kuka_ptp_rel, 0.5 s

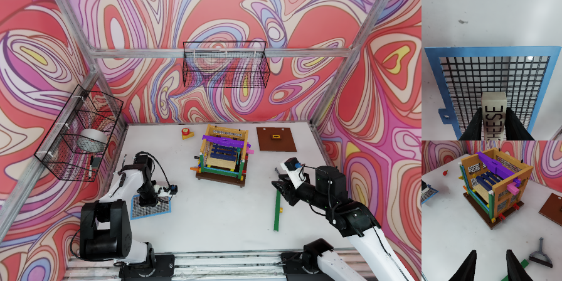R joints 20 40 46 -40 -17 -10, 219 -177 260, 66 54 -51, 62 -78 -1, 34. L joints 2 85 51 -56 0 83, 231 311 64, -1 -1 -100, -98 -18 1, 24. Camera -119 63 905, 63 -1 -77, -2 -100 -1

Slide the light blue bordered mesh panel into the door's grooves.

R: GRIP(34.0)
L: PTP_REL {A1 -3.28, A2 -2.03, A3 -0.60, A4 0.97, A5 -1.62, A6 -1.42}
L: GRIP(0.0)
